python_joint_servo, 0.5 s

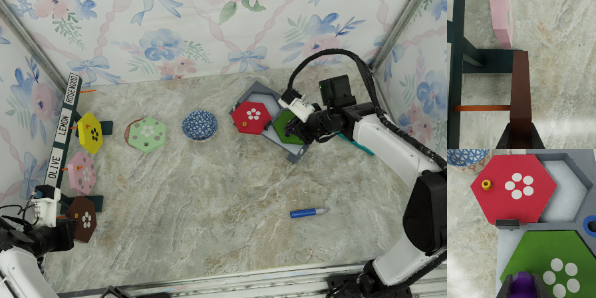R joints 10 102 77 -32 -23 -30, 431 -168 136, 42 46 -78, 72 -69 -2, 19. L joints 51 66 48 -55 27 46, 207 432 135, 51 -9 -85, -3 -100 9, 15. Camera 3 52 853, 47 -2 -88, -9 -100 -2
right.servo_j([0.173, 1.784, 1.339, -0.550, -0.398, -0.522])
right.gripper.move(0.019)
left.servo_j([0.890, 1.153, 0.844, -0.964, 0.470, 0.795])
left.gripper.move(0.015)

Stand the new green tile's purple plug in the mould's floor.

right.gripper.move(0.000)
left.servo_j([0.937, 1.213, 0.878, -0.959, 0.483, 0.849])
left.gripper.move(0.000)
